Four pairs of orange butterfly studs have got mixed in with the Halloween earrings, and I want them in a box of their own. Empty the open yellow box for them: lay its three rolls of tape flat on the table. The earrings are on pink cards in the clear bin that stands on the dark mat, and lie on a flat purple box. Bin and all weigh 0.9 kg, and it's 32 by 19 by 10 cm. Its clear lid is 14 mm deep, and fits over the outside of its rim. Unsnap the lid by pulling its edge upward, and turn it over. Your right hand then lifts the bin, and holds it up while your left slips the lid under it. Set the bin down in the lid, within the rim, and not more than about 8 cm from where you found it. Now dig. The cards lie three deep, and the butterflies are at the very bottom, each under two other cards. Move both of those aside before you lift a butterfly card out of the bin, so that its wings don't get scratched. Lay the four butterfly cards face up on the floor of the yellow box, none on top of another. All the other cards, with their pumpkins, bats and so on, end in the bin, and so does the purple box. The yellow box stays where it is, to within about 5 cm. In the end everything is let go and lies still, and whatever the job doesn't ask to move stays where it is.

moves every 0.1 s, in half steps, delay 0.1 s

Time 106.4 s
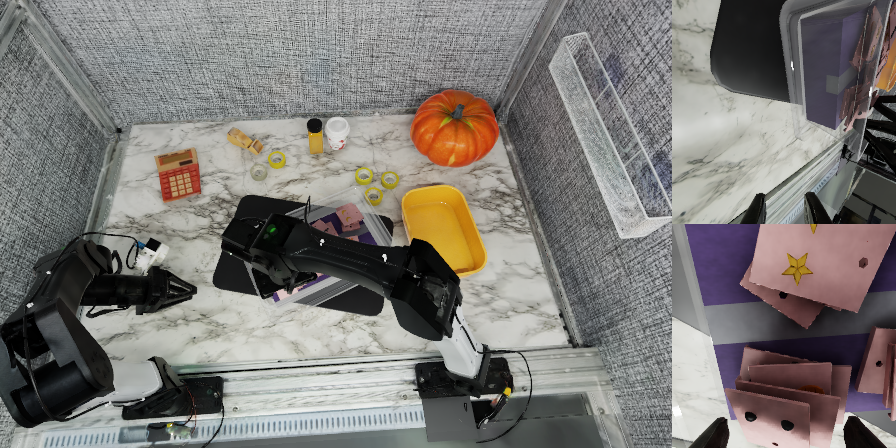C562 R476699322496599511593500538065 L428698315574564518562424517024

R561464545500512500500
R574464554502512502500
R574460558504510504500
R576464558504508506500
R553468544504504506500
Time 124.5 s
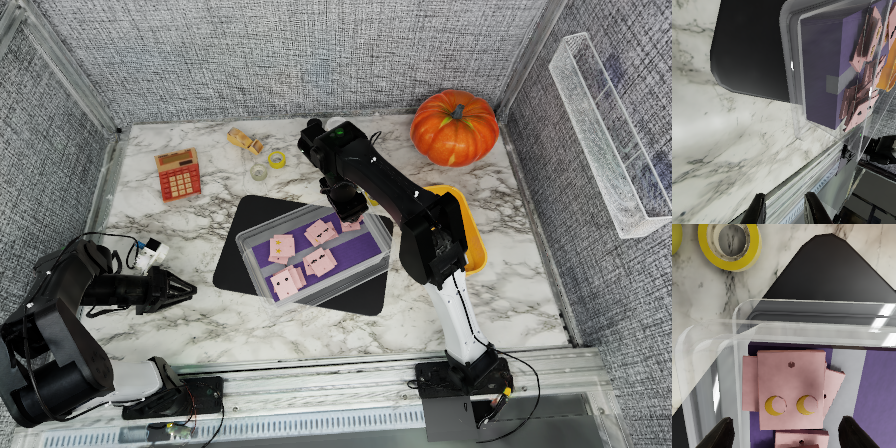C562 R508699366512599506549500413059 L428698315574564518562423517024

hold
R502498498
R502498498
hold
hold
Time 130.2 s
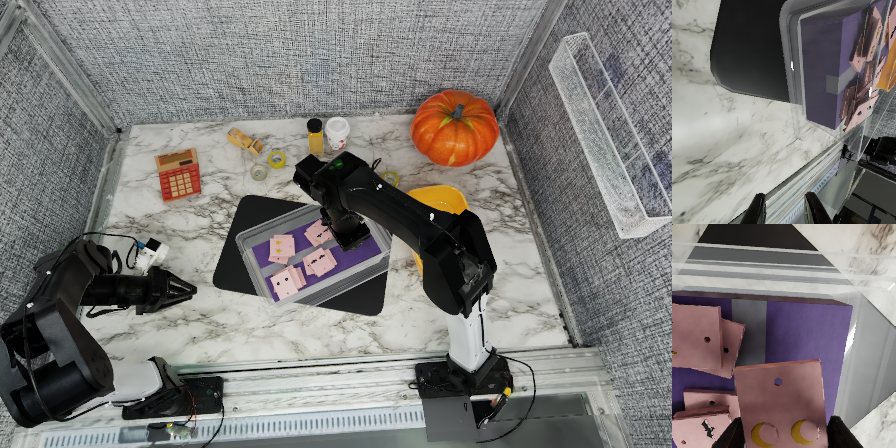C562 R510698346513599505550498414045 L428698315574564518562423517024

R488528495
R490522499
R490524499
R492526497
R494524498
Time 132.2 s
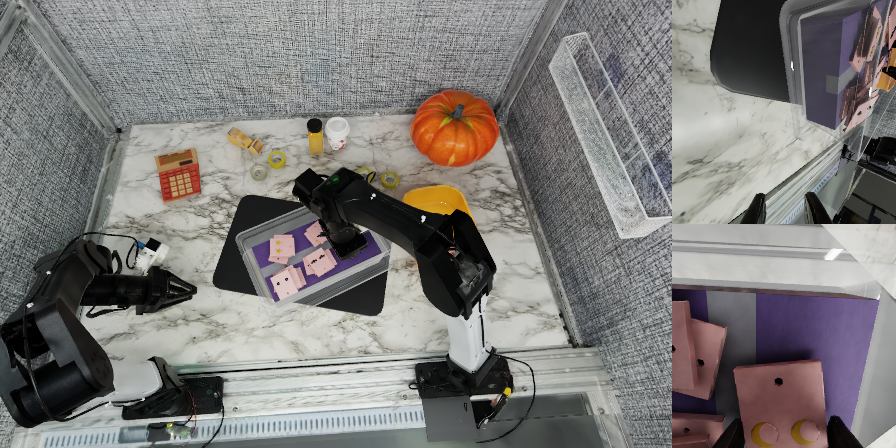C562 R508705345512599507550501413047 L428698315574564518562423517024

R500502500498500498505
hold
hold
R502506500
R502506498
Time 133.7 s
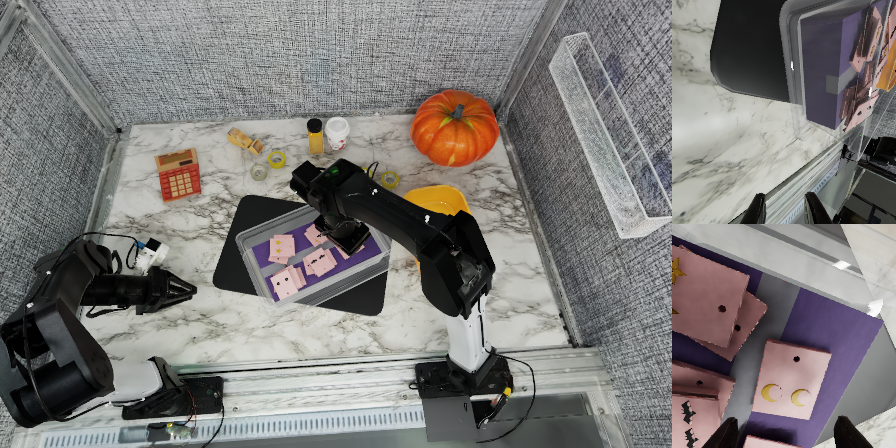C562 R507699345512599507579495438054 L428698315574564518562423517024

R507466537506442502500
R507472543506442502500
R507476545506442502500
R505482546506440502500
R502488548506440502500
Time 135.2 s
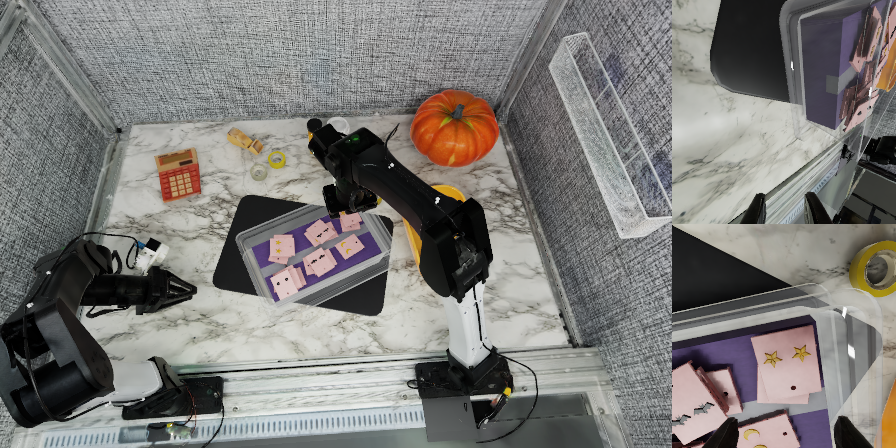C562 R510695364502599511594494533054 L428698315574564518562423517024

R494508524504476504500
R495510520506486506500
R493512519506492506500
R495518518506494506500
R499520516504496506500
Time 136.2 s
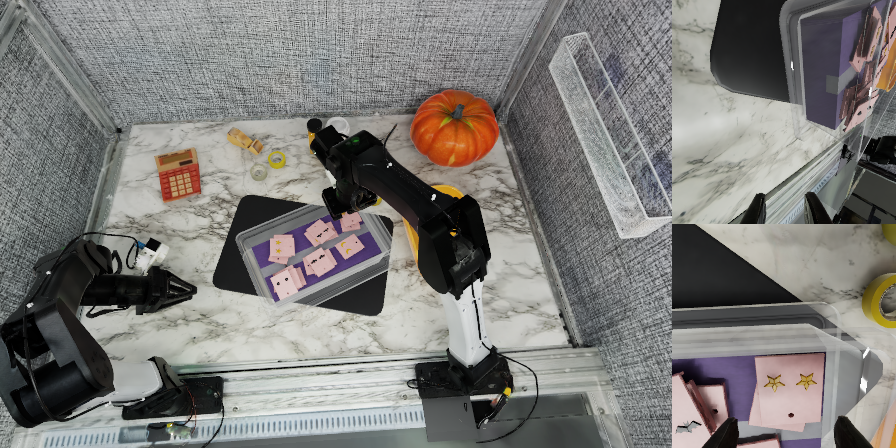C562 R509699365501599512590494542053 L428698315574564518562423517024

R499506512
R499506512
R499506510
R502504506
hold
hold
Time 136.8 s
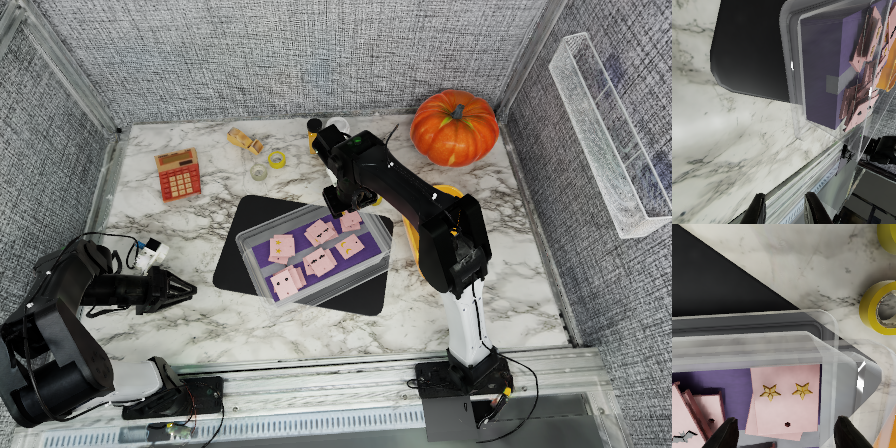C562 R509699367499599513591495542053 L428698315574564518562423517024

hold
hold
R500508500
R500516502
R500516502
R500516504
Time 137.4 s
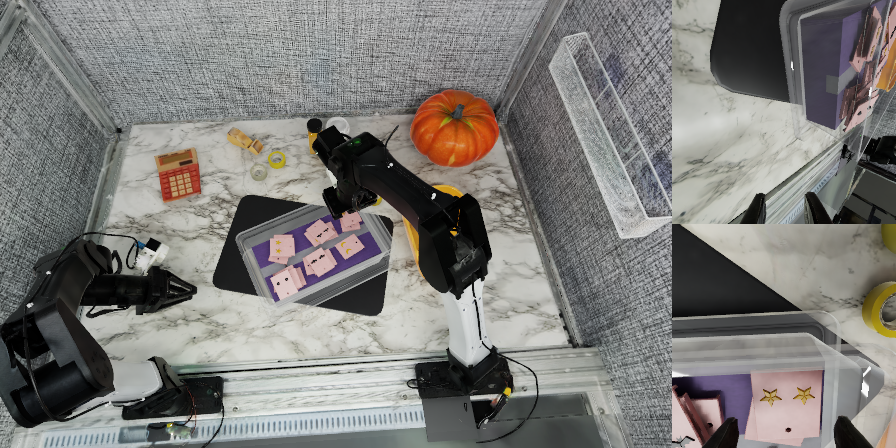C562 R509701367499599513591495542053 L428698315574564518562423517024

R498516506
R498520504
R498518504
R498516504
R498514504
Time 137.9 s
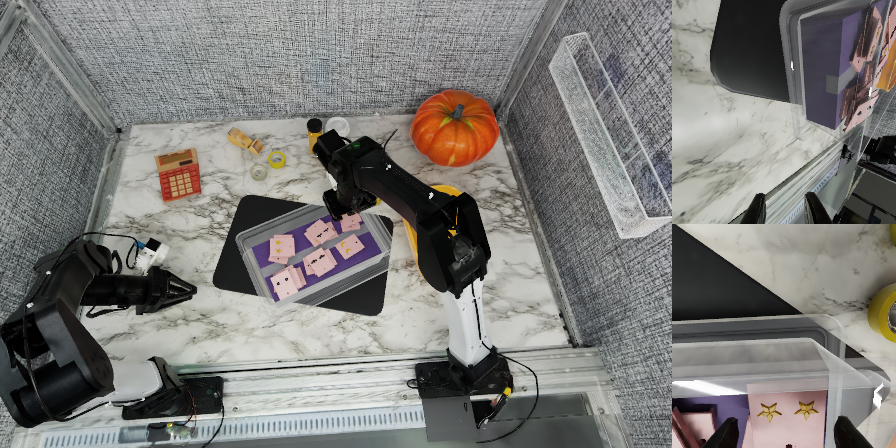C562 R509704367499599513591495542053 L428698315574564518562423517024

R500510504
R500508502
R500506502
R500504500
R500504500
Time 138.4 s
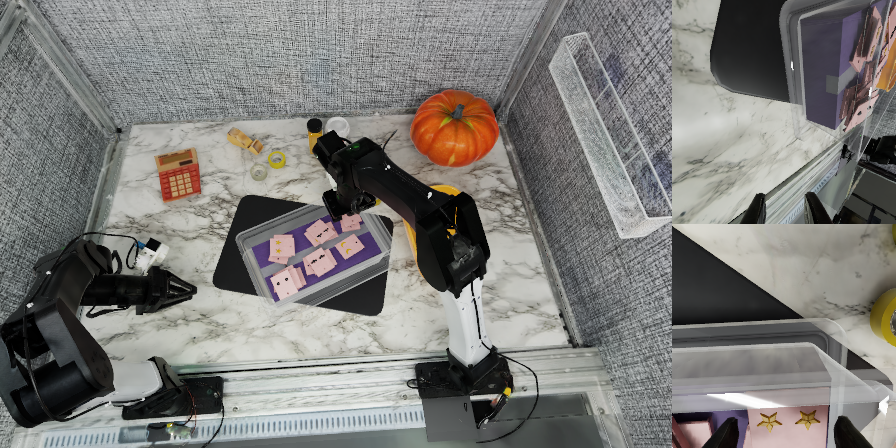C562 R509704368499599513591495542053 L428698315574564518562423517024

R500504500
R500504500
hold
hold
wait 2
R500498500500500500485
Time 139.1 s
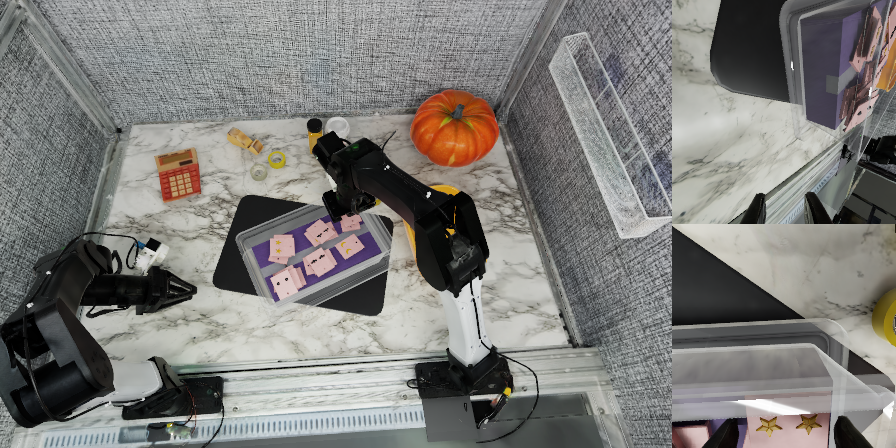C562 R509705368499599513591495542053 L428698315574564518562423517024

R500498500500500500485
R500498500500500500491
R500498500500500500495
R500498500500500500495
R500498500500500500495
R500498500500500500505
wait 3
R500478500
R500458500
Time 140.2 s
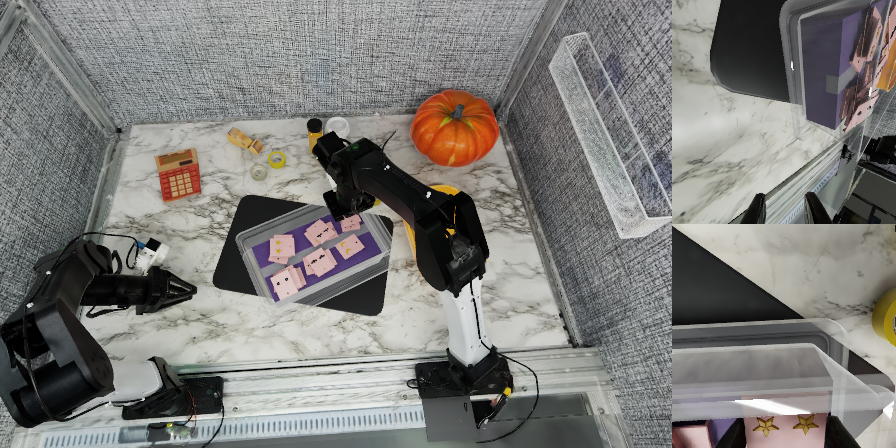C562 R509705367500599513591495542043 L428698315574564518562423517024

R501438484
R503430464
R509448430
R511452411
R507460404
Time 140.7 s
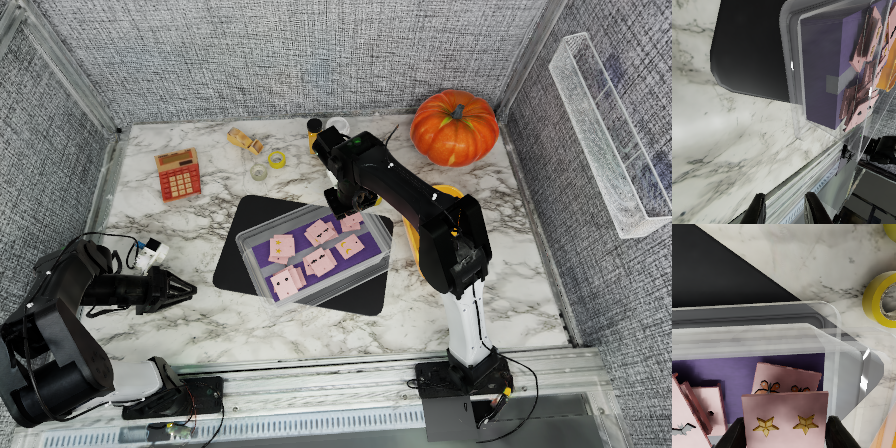C562 R510698361501599510590495543043 L428698315574564518562423517024

R502474414506502504500
R501488430506504504500
R500494442506504504500
R497502462508504505500
R496506478510504507500
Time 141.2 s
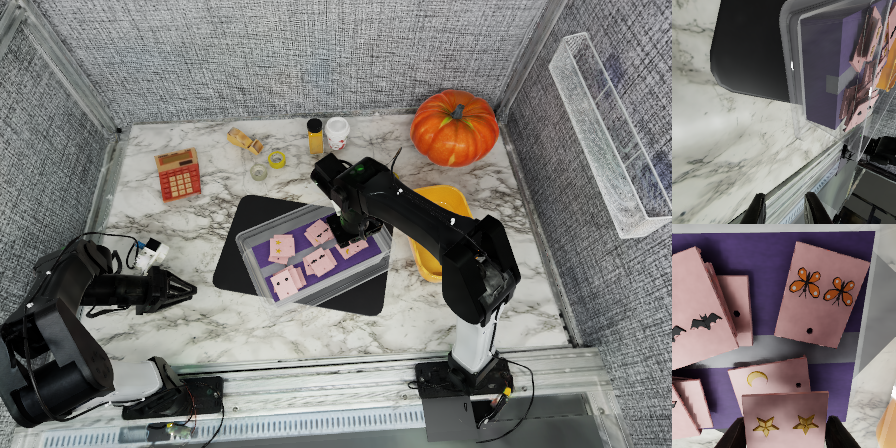C562 R512698346502600508590495543043 L428698315574564518562423517024

R495508488510504507500
R494502496510502507500
R492498501512502507500
R492496501512500507500
R492498499510500505500
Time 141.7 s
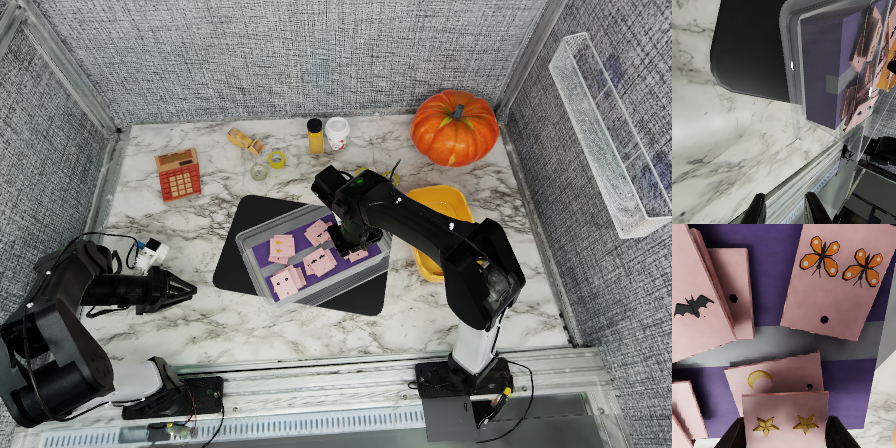C562 R512703344501600509591495542043 L428698315574564518562423517024

R494498500510500505500
R494496502510500505500
R496498500508500505500
R496494500508500505500
R496490502508500505500
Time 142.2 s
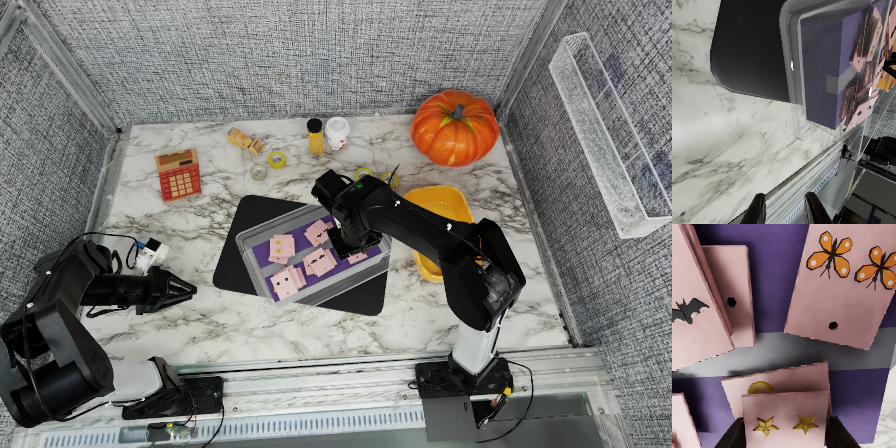C562 R512705344501600510590495542043 L428698315574564518562423517024

R496488500508500503500
R496488500508500503500
R496488500508500503500
R496488500508500503500
R496488500506500502500
R498490502
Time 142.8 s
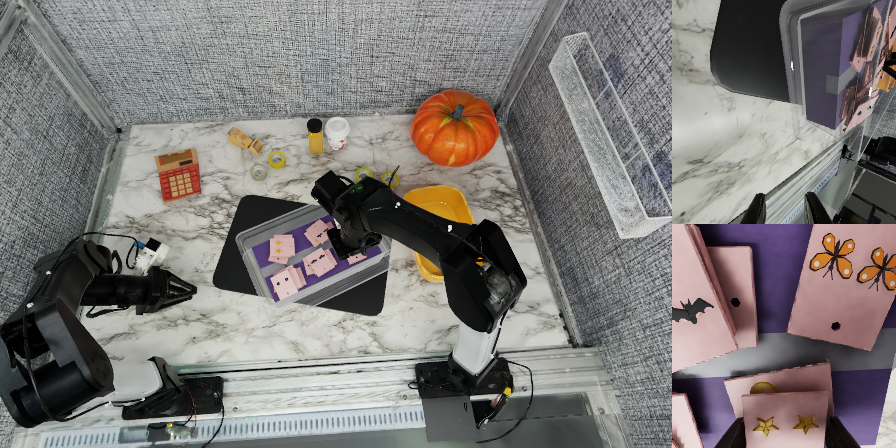C562 R512704344500599512590495543043 L428698315574564518562423517024

R500492502
hold
hold
hold
R500500500500500500514
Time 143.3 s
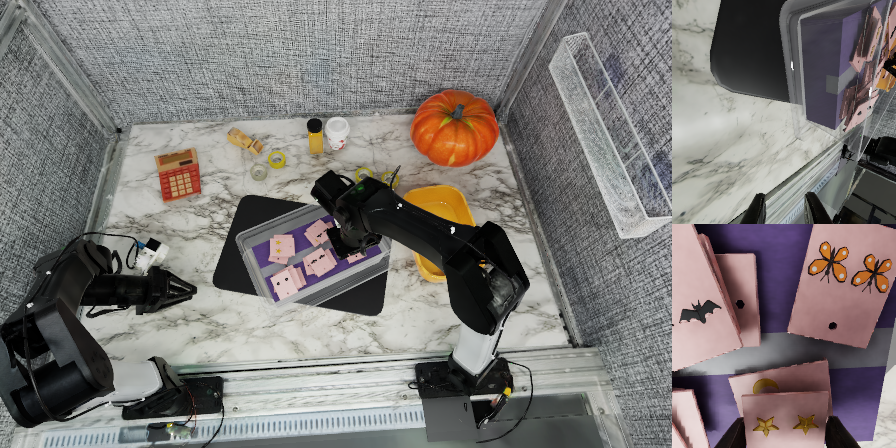C562 R511704344499599513591495542043 L428698315574564518562423517024

R500500500500500500509
R500500500500500500505
hold
hold
hold
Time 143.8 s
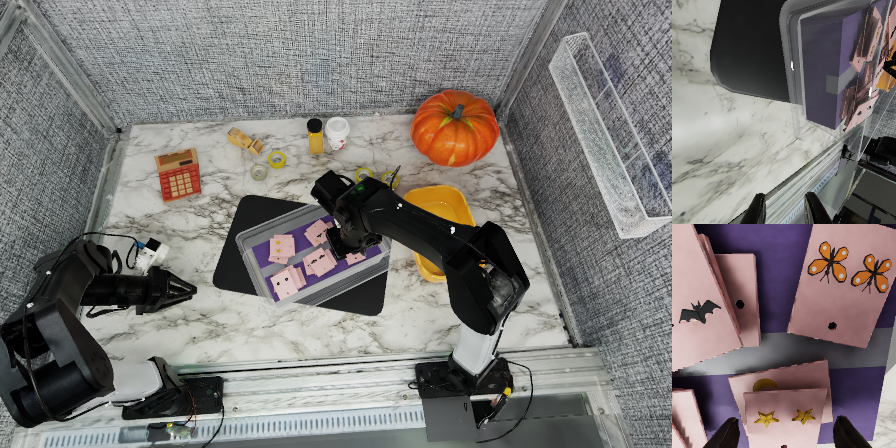C562 R512703344499599513591495542053 L428698315574564518562423517024

hold
R500476500502504502500
R500452500502506502500
R498442528506516506500
R494442558509524509500
R497460564509526509500
R505490567506526504500
R508516559500522500500
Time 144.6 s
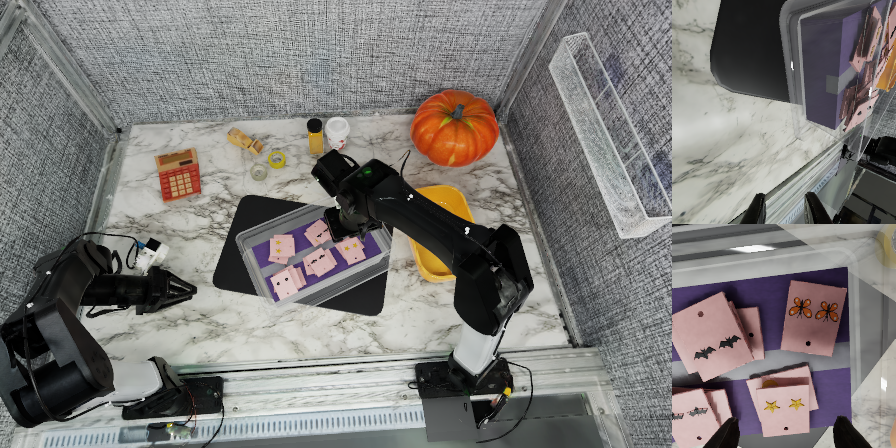C562 R510691352493597521595500531053 L428698315574564518562423517024

R504530554498518498500
R500524550500514500500
R499518546502512502500
R497512536502508502500
R496520530500506500500
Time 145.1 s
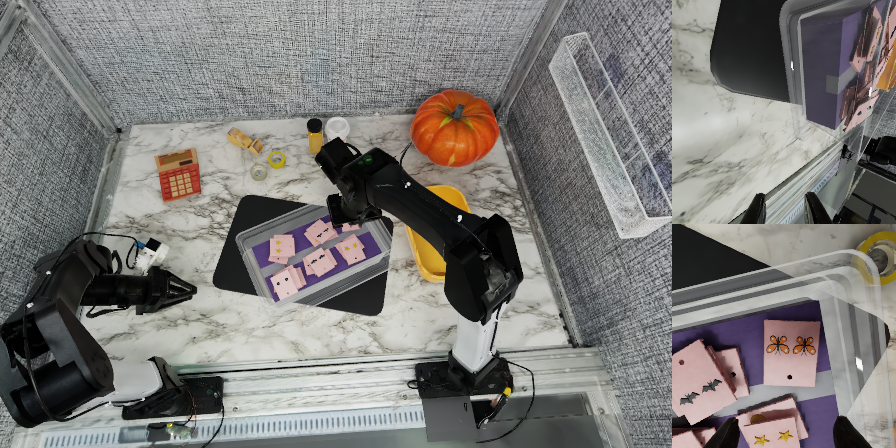C562 R510693359495597522597500524053 L428698315574564518562423517024

R496526524
R496532524500504500500
R498534522
R501536520
R503542514
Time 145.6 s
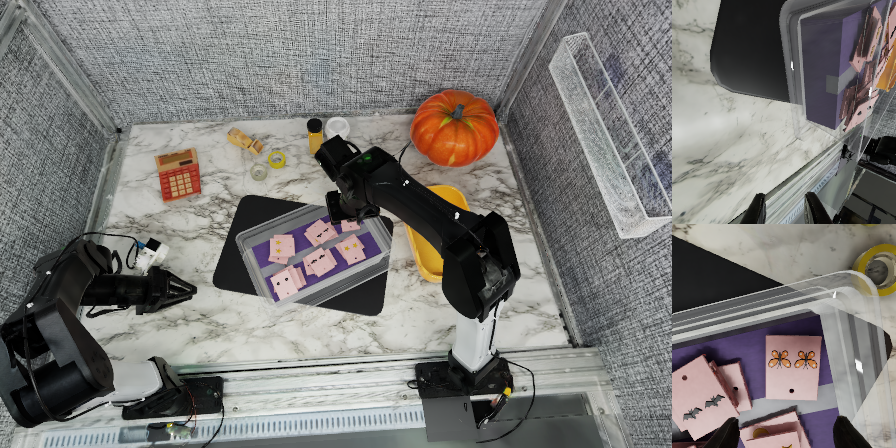C562 R509694361494597523597501523053 L428698315574564518562423517024

R505538512
R503532512
R503530512496504498500
R505530510496504496500
R505530510496504496500
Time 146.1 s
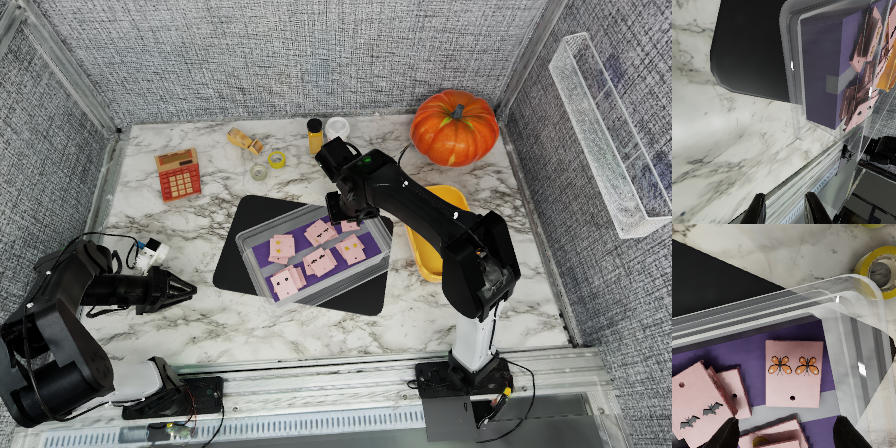C562 R509695361493597524597501523053 L428698315574564518562423517024

R505530510496504496500
R505526508
R504514504
R502504502
hold
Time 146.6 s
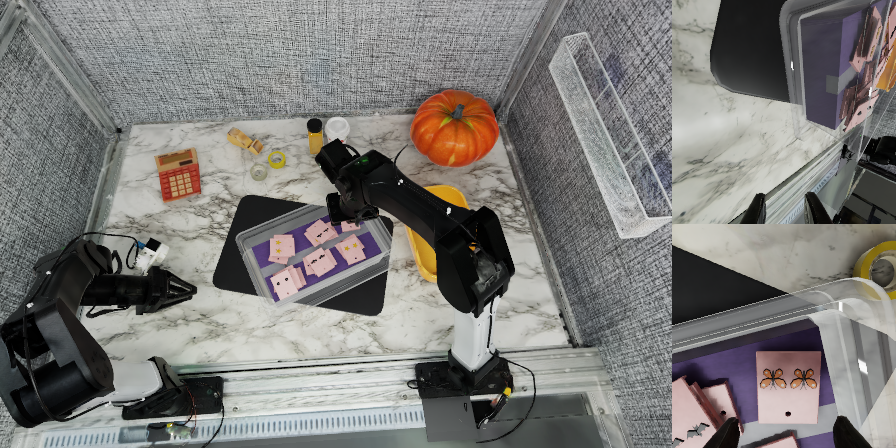C562 R510699362496597522598500521053 L428698315574564518562423517024

hold
R500508498
R502516498
R502524498
R500524498
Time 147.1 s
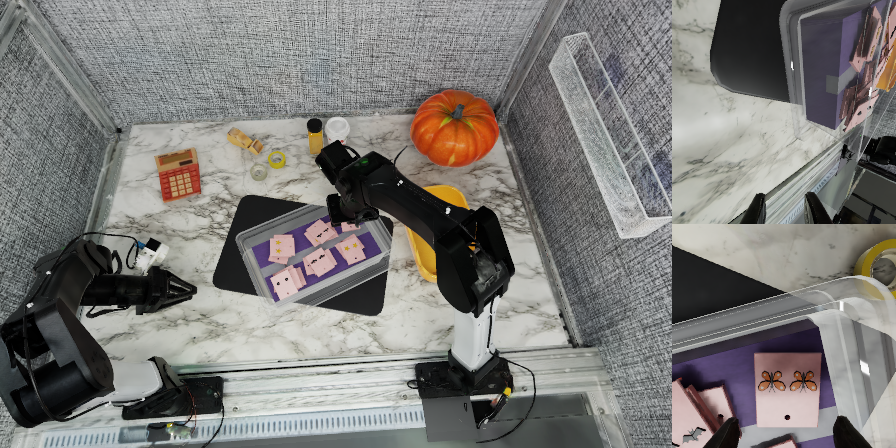C562 R510701362496598522598499521053 L428698315574564518562423517024

R498522502
R498516504
R496516504
R498516502
R498518502
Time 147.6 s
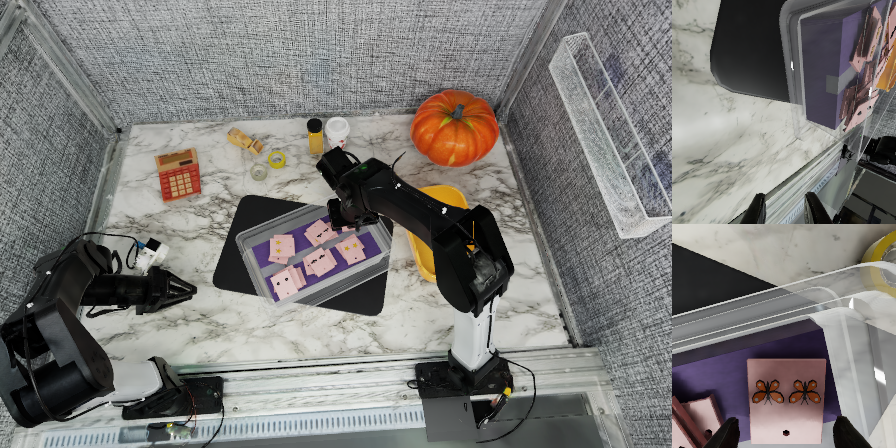C562 R510705362496597522598499521053 L428698315574564518562423517024

R498516500
R498512502
R498506502
R498504502
hold
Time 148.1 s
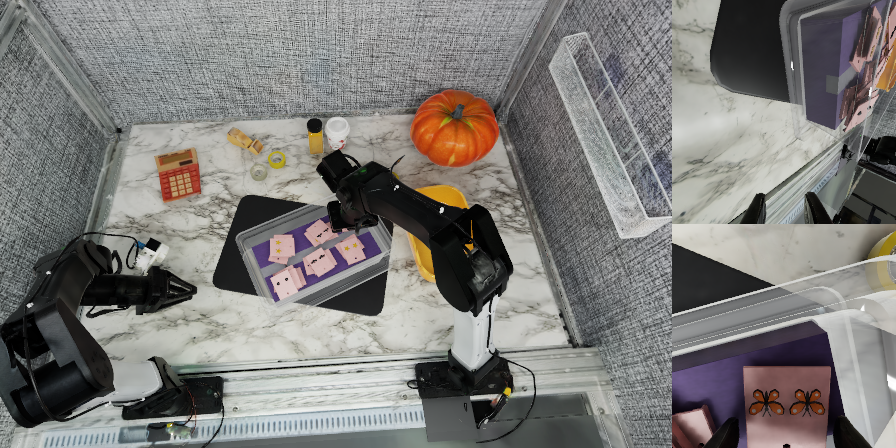C562 R510707362496597523598500521053 L428698315574564518562423517024

hold
hold
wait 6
R500502498498502500486
R500502498498502500486
R502502498498502500492
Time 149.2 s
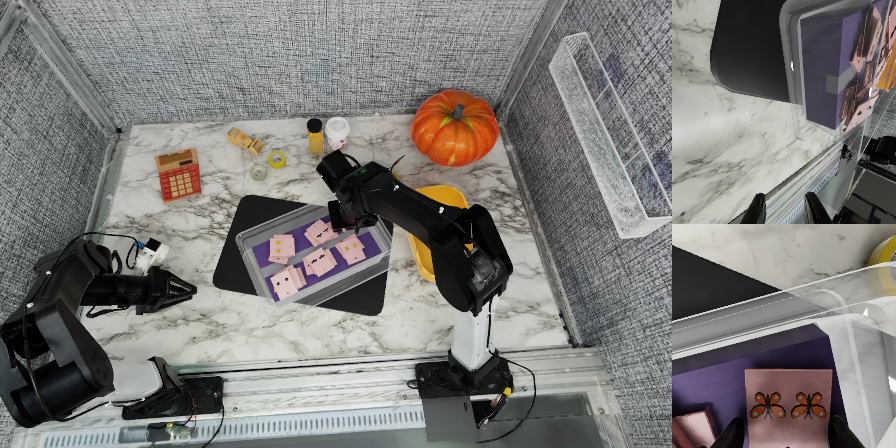C562 R510707362495597523598500520043 L428698315574564518562423517024

R502502496498500500495
R502502496498500500495
R502502496498500500495
R502502496498500500505
R502502496
hold
hold
R502502496
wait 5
R500494496
R498486494
R497468492500504500500
R493450489500508500500
R493432489500520500500
R490414499504532502500
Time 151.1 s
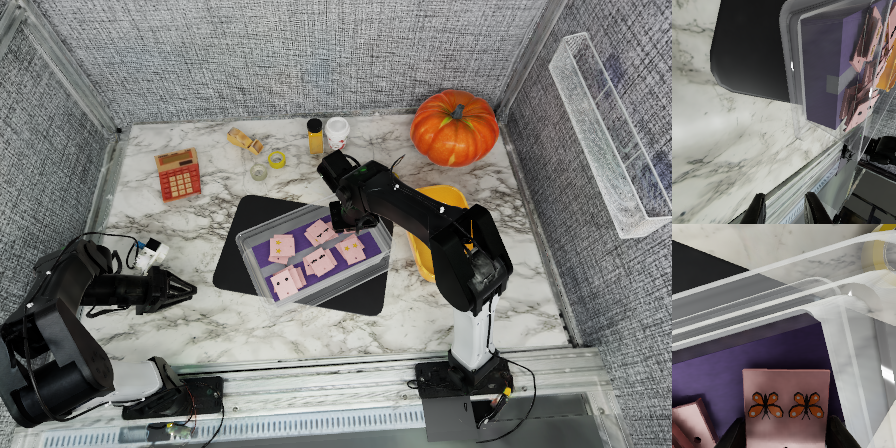C562 R512705360499598518599498516043 L428698315574564518562423517024

R489404509510542503500
R495408510510548501500
R527428512508552499500
R555442516508554499500
R579456520508552499500
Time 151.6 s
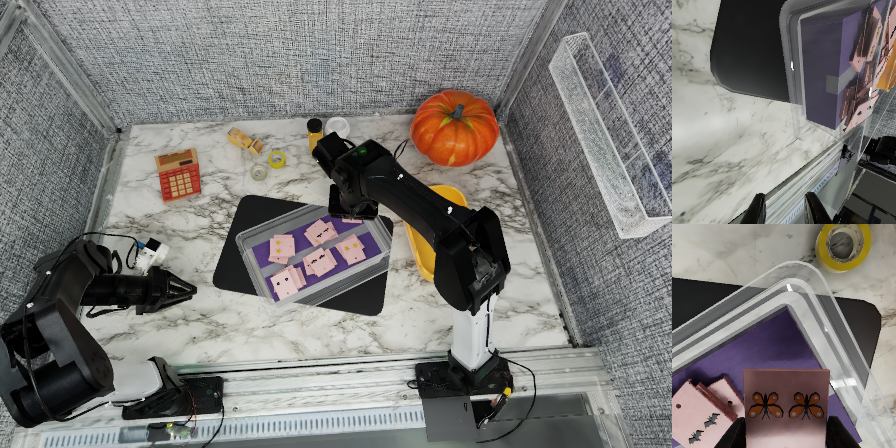C562 R513694361503598518599499488043 L428698315574564518562423517024

R592454529510550499500
R576452526514540501500
R573450521516536501500
R575448520518536501500
R567450519518532501500
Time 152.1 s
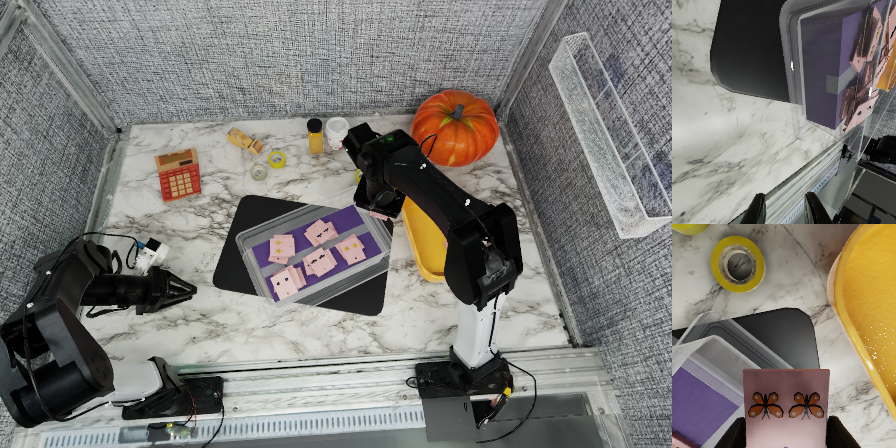C562 R530694364510599514592496460043 L428698315574564518562423517024

R575452522518534501500
R579454522518536499500
R569456519518532499500
R573458519518534499500
R577460520516534497500
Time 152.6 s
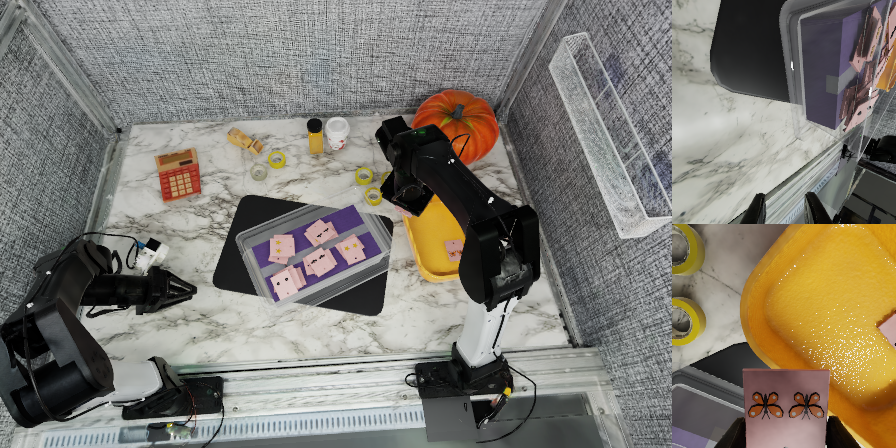C562 R545694366514598511580495440043 L428698315574564518562423517024

R569462519516530497500
R575466520518532497500
R575474520516534497500
R565474521518530497500
R564484527520536496500
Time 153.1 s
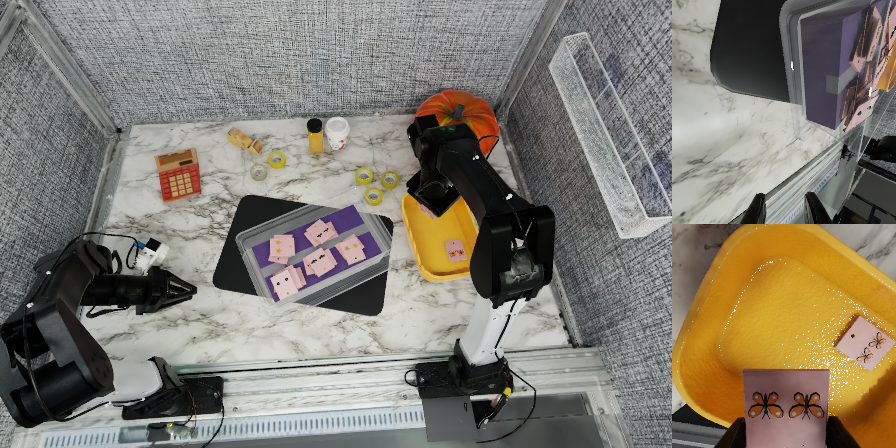C562 R561695367517598506563494423043 L428698315574564518562423517024

R562500527518540495500
R548522524519546493500
R536540527517550493500
R518558525515548493500
R508560529515544493500
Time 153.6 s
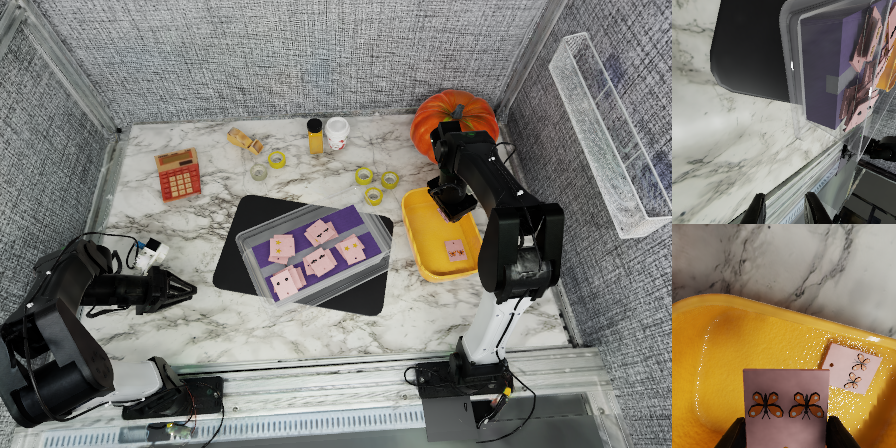C562 R569704367520598502539494408043 L428698315574564518562423517024

R504536528517534493500
R504522532519526493500
R504514532519520493500
R504516528517516493500
R504508524513510493500
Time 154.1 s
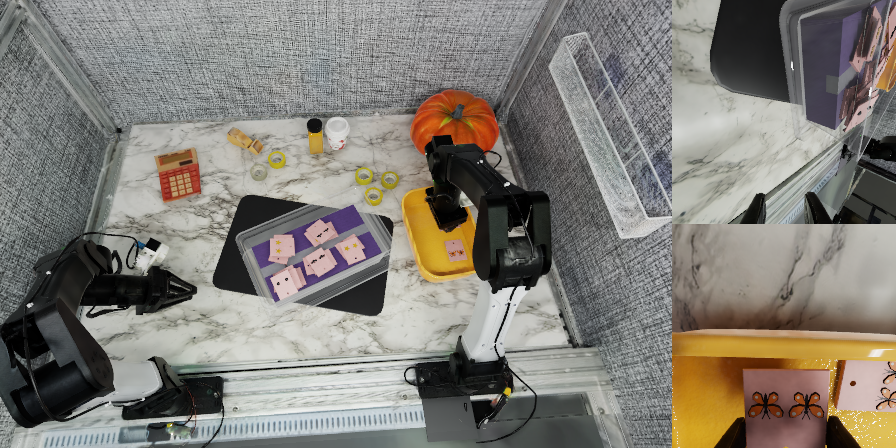C562 R570715367521598499522495403043 L428698315574564518562423517024

R504504524513506493500
R502498526513502493500
R502500524513500493500
R504500522511500493500
R504500522511500493500
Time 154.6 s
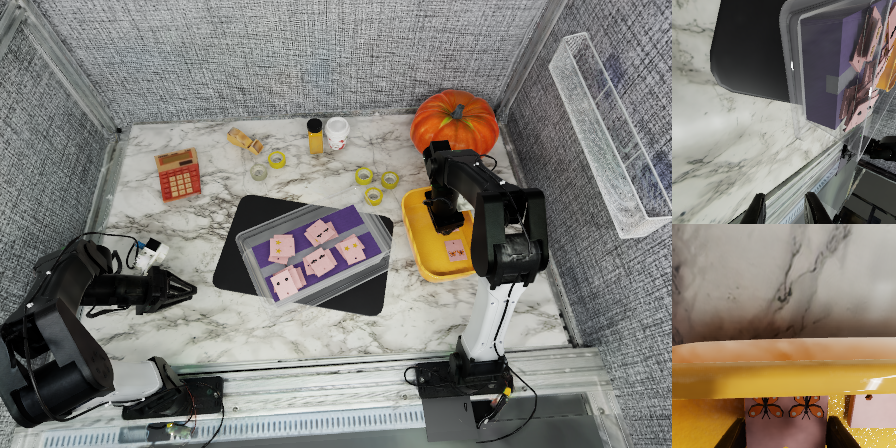C562 R570718368521598499519495402043 L428698315574564518562423517024

R502500522511500493500
R502496522511498493500
R502494522511498493500
R502496520511498493500
R502494520511498493500
R503494518509498493500
R503494518509498493500
R503494518509498493500
R503494518509498493500
R502494520511498493500
R502494520511498493500
R503494518509498493500
R503494518509498493514
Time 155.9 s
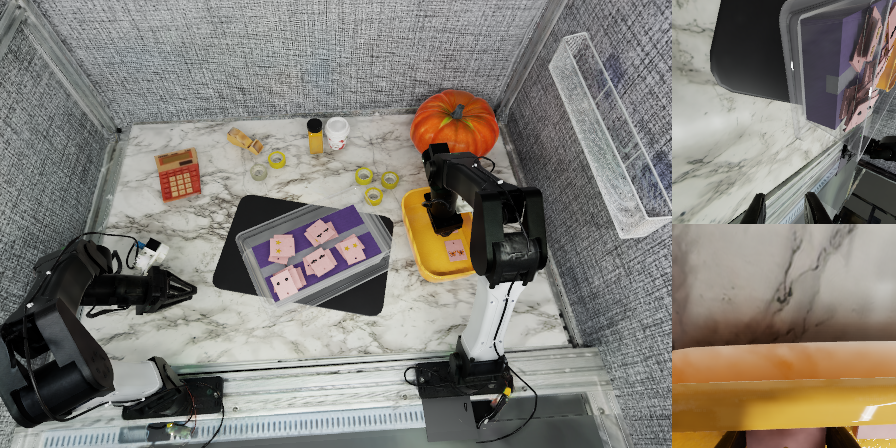C562 R570720368521598500519496402043 L428698315574564518562423517024

R503494518509498493508
R502496520510498495500
R500496522510498495500
R501496520508498495500
R501496518508498495500
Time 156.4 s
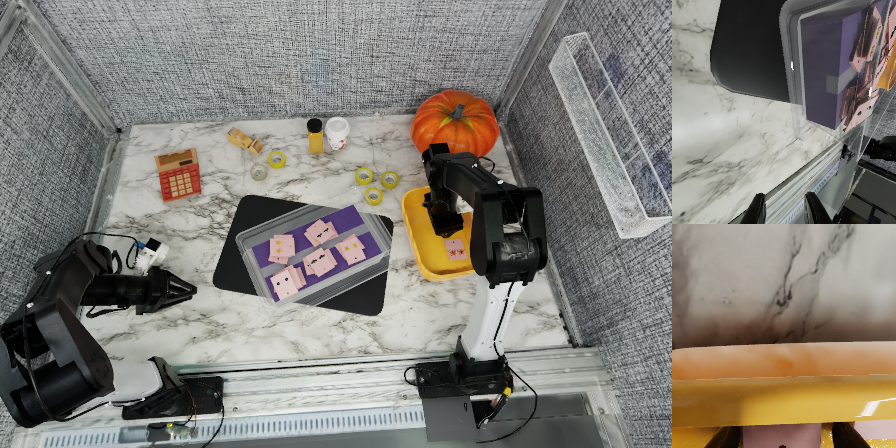C562 R570720368522598500519496402051 L428698315574564518562423517024

R501496516508498497500
R499484512506498496500
R499472508
R498446504500492498500
R498420504500484500500
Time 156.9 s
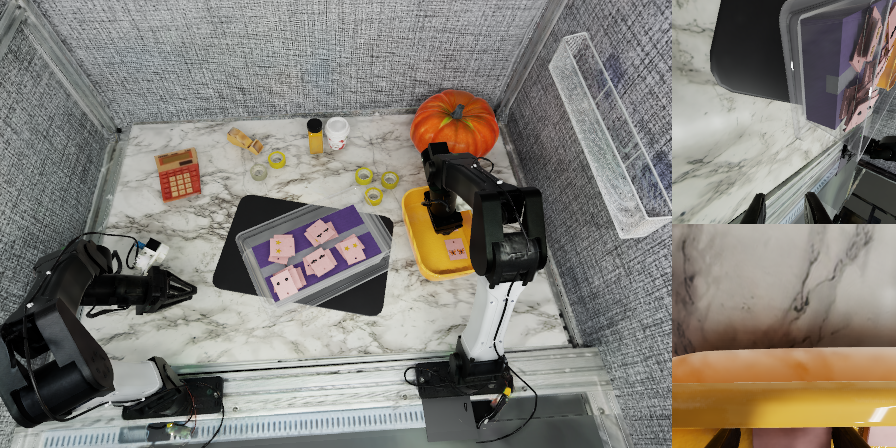C562 R570719370523597503519499402051 L428698315574564518562423517024

R498396504500470500500
R498378502500456500500
R498368498500448502500
R498366496500442502500
R491378489498440502500
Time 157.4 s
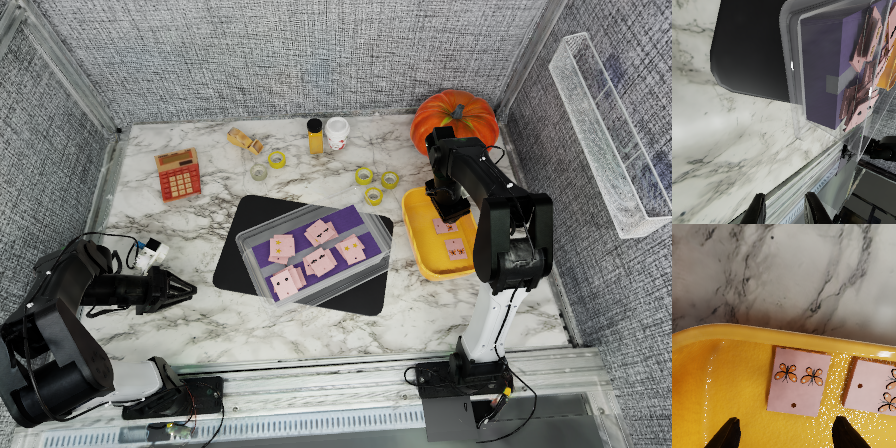C562 R570704372523597508540498408051 L428698315574564518562423517024

R483390483496440504500
R463410479494438504500
R445424478496438506500
R422442474496436506500
R412452473497438508500
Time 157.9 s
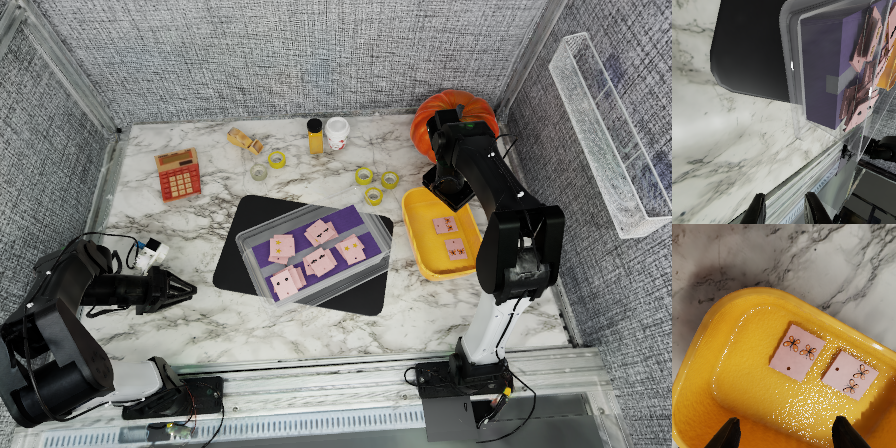C562 R564694370520597511569494428051 L428698315574564518562423517024

R408458475499440508500
R408462475501442508500
R408464475501442508500
R408466473501442510500
R408468473499444510500
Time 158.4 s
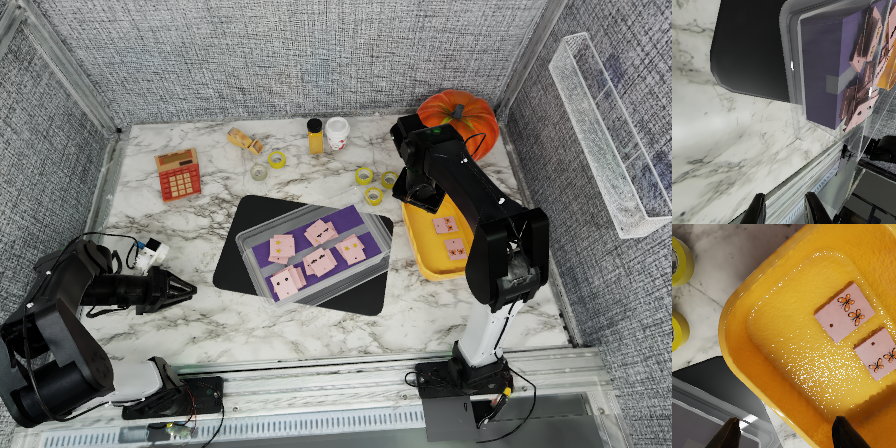C562 R546693366514598513590493458051 L428698315574564518562423517024

R410468473499444510500
R408468475499444510500
R405468479501442510500
R403470483501442510500
R403476483497442508500
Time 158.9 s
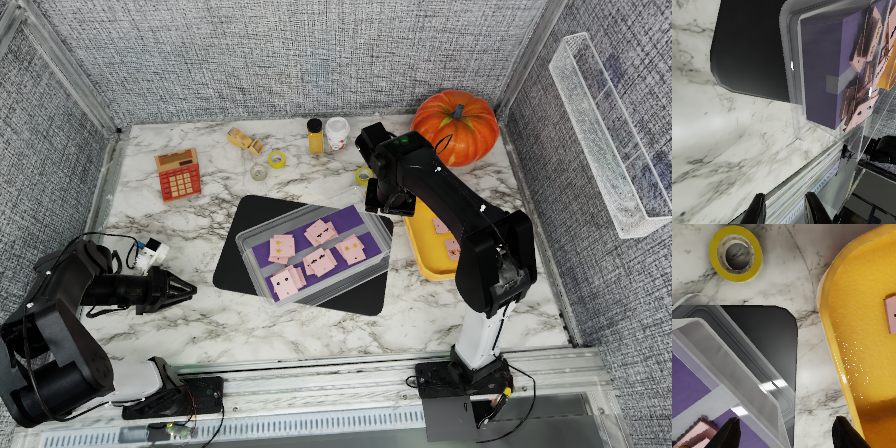C562 R529692361507598516599494491051 L428698315574564518562423517024

R403482483495442508500
R405484481495444508500
R405482477495442508500
R405480477495442508500
R405486477493442508507
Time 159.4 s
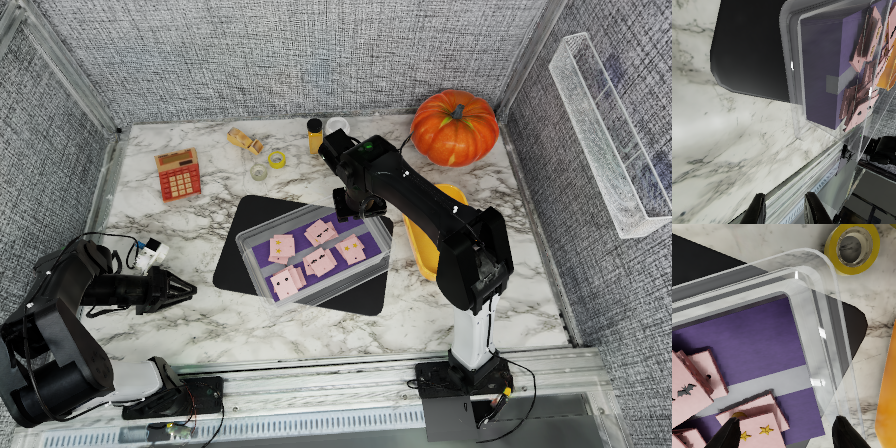C562 R511693359501599515597495526051 L428698315574564518562423517024

R414492475493444508507
R439492479493458508500
R449492480496462506511
R453490486495466508511
R451490486497468508506
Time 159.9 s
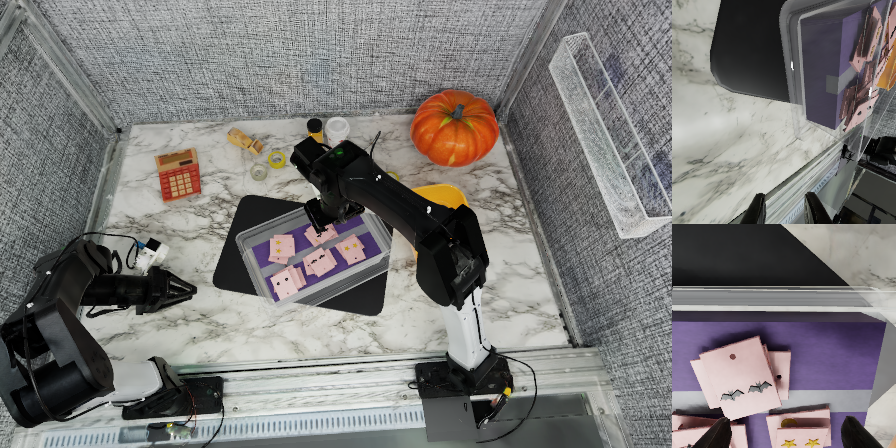C562 R499695356498599512587496550067 L428698315574564518562423517024

R459488487497474508500
R467490487497480508500
R470490494497484510500
R472492496499486510500
R472494496499486510500
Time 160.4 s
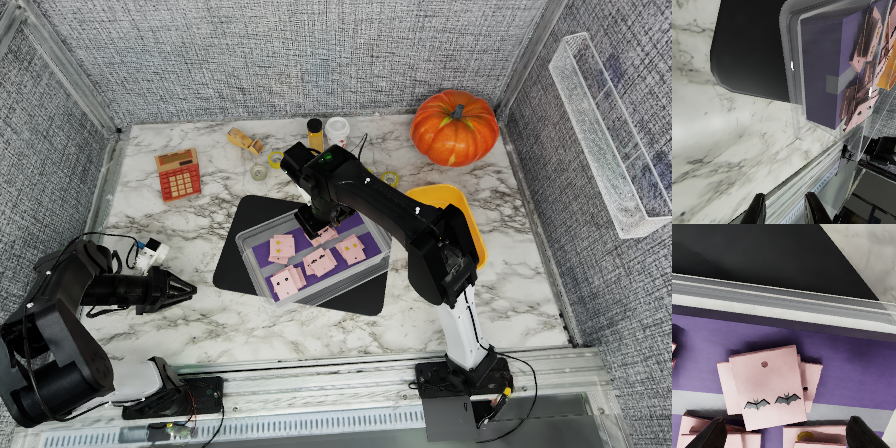C562 R496698355497599510581496558067 L428698315574564518562423517024

R474490496499488510500
R478496494497490508500
R482502493497492508500
R484502493497494508500
R487498491497494508500
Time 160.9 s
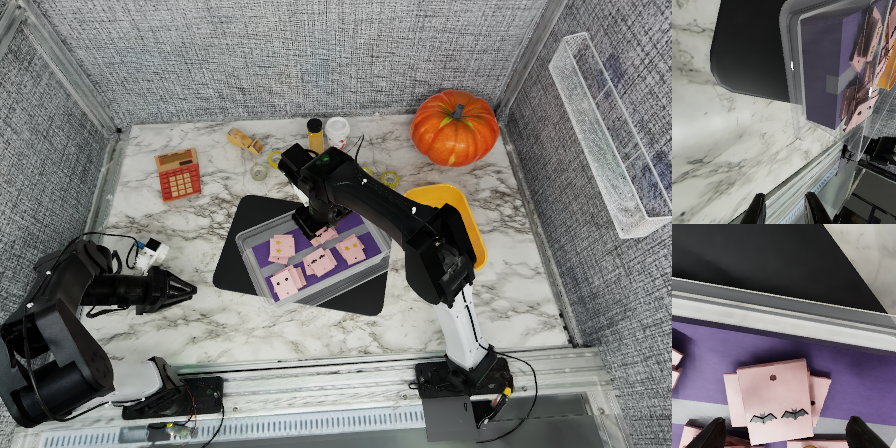C562 R494700355496599511580497561067 L428698315574564518562423517024

R486492493497494508500
R486488493497494508500
R487486491497494508500
R487486491496494506500
R489486491496496506500
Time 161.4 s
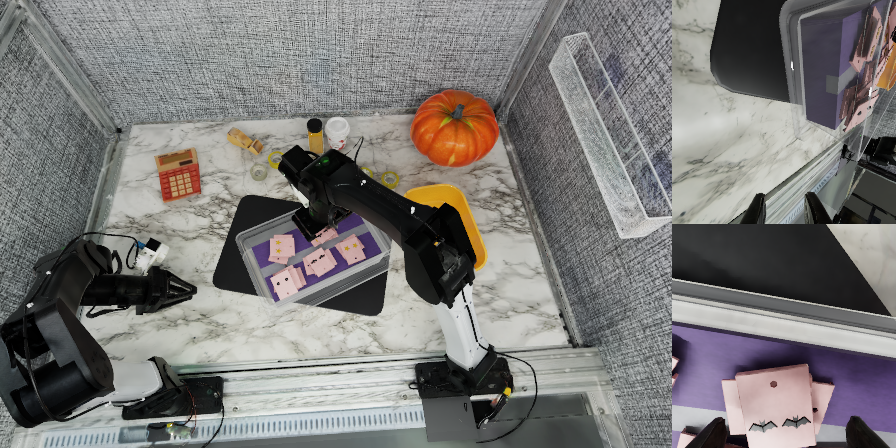C562 R494700355495599511579497561067 L428698315574564518562423517024

R491486491498496506500
R492488495
R494488498
R496488500
R498488502
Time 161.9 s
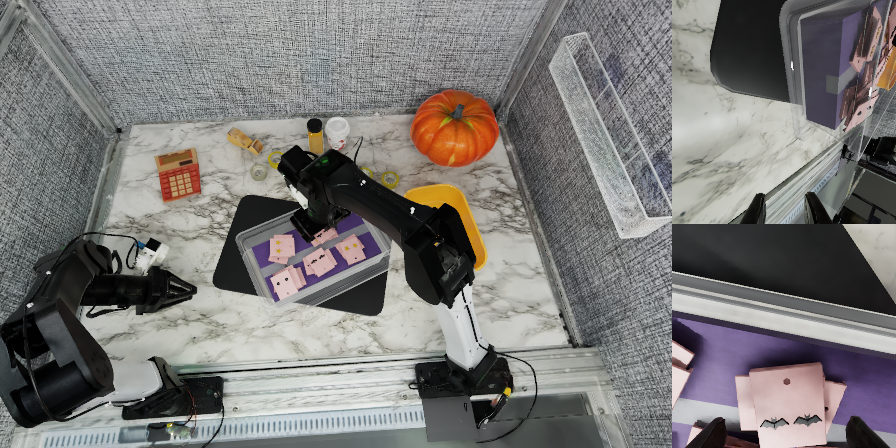C562 R492700354493599509578500563067 L428698315574564518562423517024

R500492502
R500494500
R502496500
R502496500
R502496500
R502496500
R502496500
R502496500
R502496500
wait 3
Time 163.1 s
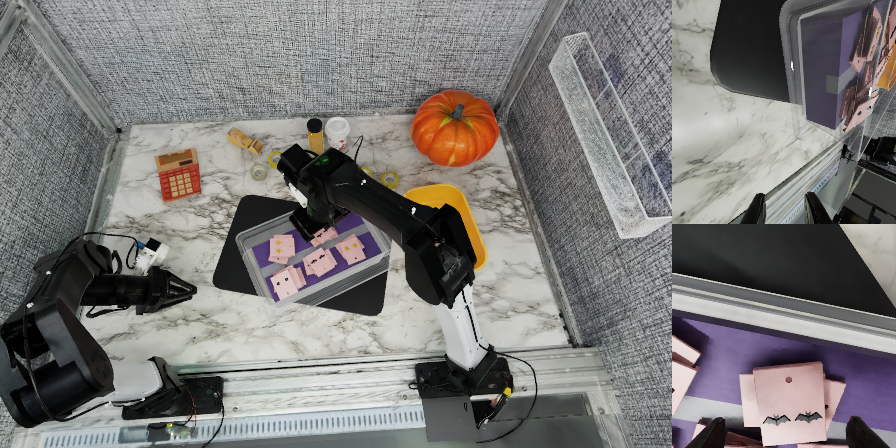C562 R492699354492599509578500563067 L428698315574564518562423517024

hold
hold
hold
R500506498
R500508498
R498512498
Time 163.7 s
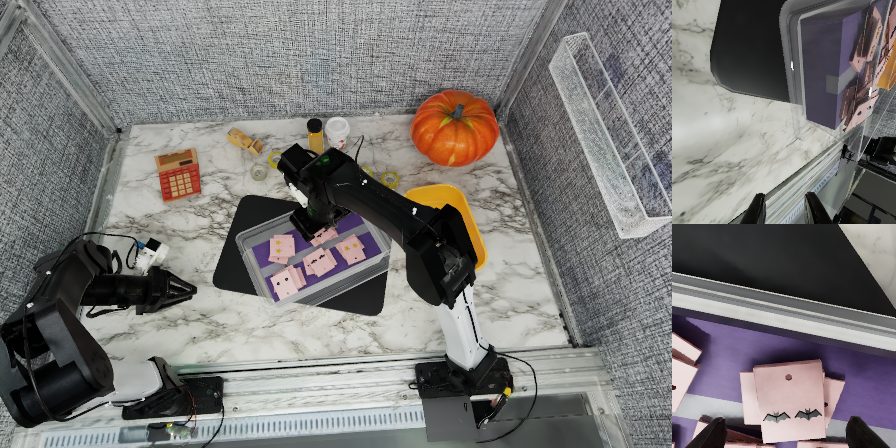C562 R493699354493599509578500563067 L428698315574564518562423517024

R496514498
R494516498
R492518497
R492510501
R492510503
